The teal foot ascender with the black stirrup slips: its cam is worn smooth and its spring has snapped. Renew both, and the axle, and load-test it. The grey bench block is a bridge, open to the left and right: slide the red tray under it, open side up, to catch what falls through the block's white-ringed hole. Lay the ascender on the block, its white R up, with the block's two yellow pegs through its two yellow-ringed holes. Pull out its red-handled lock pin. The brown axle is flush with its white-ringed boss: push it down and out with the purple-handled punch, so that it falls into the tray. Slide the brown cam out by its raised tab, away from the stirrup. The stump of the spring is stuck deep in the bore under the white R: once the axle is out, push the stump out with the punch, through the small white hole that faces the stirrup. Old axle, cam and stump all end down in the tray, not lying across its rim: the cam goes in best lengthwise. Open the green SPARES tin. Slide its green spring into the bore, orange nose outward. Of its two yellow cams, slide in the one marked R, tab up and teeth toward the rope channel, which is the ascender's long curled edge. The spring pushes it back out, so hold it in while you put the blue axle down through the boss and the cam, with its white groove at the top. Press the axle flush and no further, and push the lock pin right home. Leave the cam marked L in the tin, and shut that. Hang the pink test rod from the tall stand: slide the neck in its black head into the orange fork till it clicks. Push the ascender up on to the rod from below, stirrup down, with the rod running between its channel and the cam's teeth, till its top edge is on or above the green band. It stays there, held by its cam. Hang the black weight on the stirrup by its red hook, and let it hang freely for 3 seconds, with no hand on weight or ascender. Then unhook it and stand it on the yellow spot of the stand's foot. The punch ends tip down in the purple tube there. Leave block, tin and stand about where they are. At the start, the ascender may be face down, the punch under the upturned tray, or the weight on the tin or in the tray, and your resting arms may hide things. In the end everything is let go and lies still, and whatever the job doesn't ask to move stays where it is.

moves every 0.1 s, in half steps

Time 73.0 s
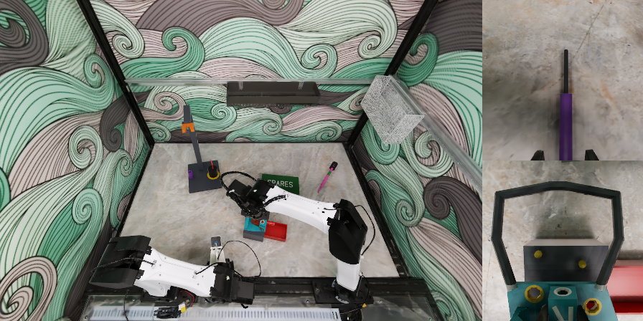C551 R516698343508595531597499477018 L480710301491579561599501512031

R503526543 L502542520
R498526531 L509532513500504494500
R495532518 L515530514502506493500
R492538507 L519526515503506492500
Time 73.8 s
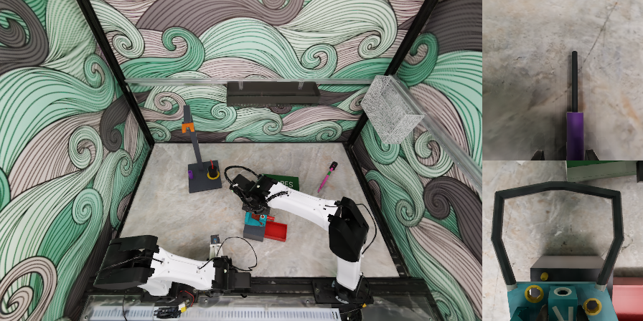C551 R517698348505594534597503477018 L478718305491580560599502512031

R502540499495500494490 L514516517505504493500
R500538497495500494490 L515510514505502493500
R500536497495500494490 L517508514505502493500
R502532499495500494490 L515510514506502495500
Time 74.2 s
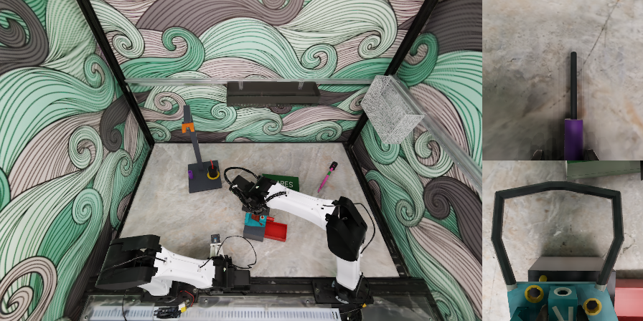C551 R517701348506594532597501477018 L478720306492580559599501512031

R502524499 L512508514505502496500
R500510500 L512504511505502496500
L514500509506502495500
L512500508506502495500
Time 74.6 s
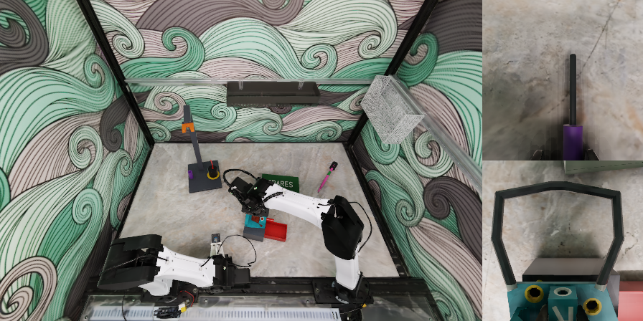C551 R517703348508595531597500477018 L478721307492580559599502512031

L511500506506502495500
L511500506505502496500
L508500506
L507500505
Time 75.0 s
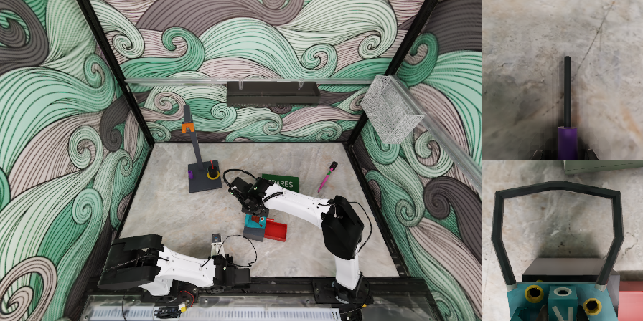C551 R517703348508595531597500477018 L479721308493579561599500511031

L504500502
hold
hold
hold
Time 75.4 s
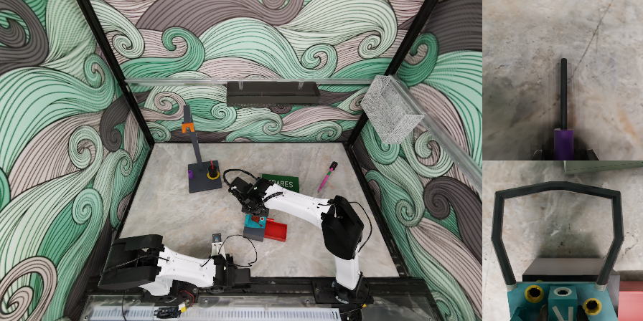C551 R517703348508595531597500477018 L480721308494579561599500511031

hold
R502502499 L500500500500500500491
R502506499 L500500500500500500491
R502512499 L499500498500500500483
R502518499 L499500498500500500485
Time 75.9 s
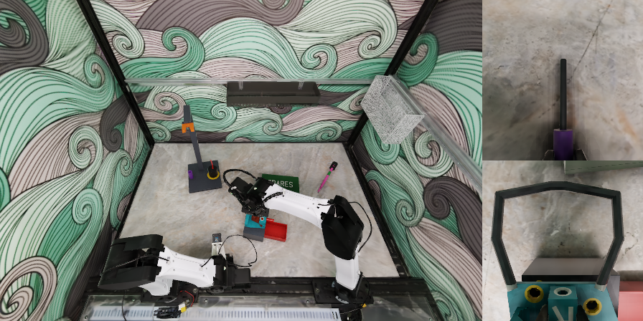C551 R517704347508595531597500477018 L480721308494579561599499511015

R502518499 L499500498500500500488
R501518502 L499500498500500500490
R500518503 L499500498500500500495
R498516501 L497500500500500500495
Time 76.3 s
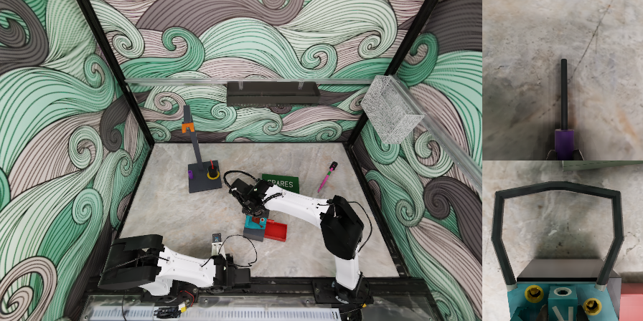C551 R517705347508595531597500477018 L480721308494579562599499511012

R498512501 L497500500500498500495
R498510501
R500510500
R500510500
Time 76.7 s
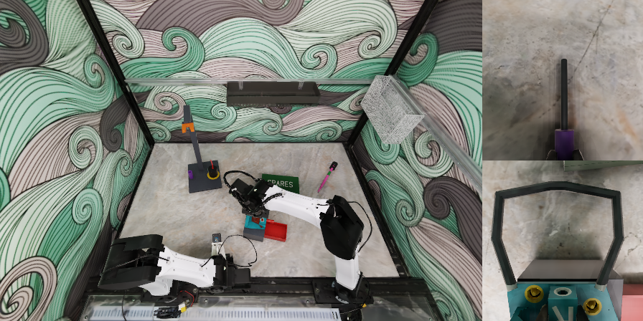C551 R517705347507595531597500477018 L480721308494579562599499511012

R500510500
R500508500
R500506500
hold
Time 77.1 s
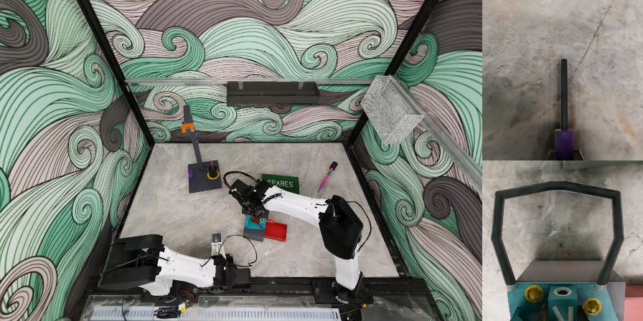C551 R517706347508595531597500477018 L480721308494579562599499512013

hold
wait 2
R500502500500500500514
R500502500500500500509
R500502500500500500506
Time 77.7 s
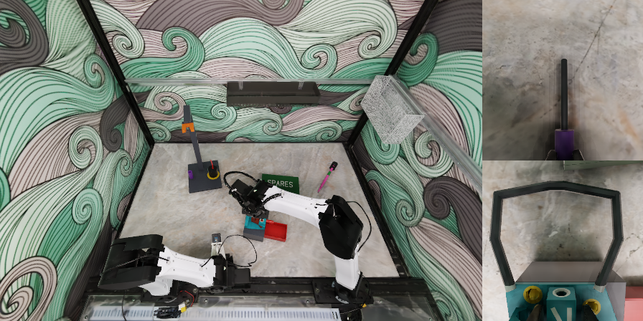C551 R517707348508595532597500477028 L479721308493579562599499512013

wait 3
R500490494
R498480489
R498468486
R497454481
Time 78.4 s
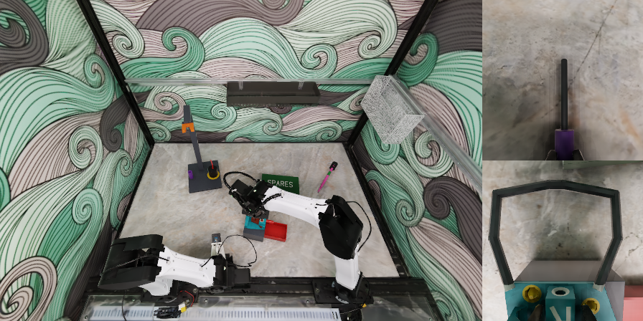C551 R517706347508595531597499477027 L479721308493579562599499512013

R496432477501496502500
R498416473503492503500
R509420476505480506500
R518430481508468506500
